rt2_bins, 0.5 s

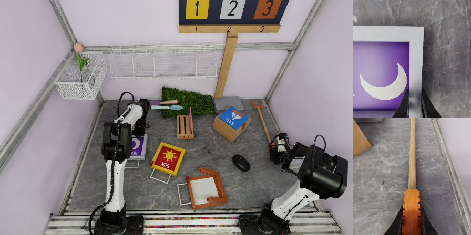R 351 -470 21, 78 -4 -63, -4 -100 2, 21. L 449 279 31, 2 24 -97, 100 -2 2, 16. Camera -117 64 877, 63 -1 -77, -1 -100 0

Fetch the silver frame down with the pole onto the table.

0 128 128 128 128 129 127 255 128 128 128 128 128 128 255
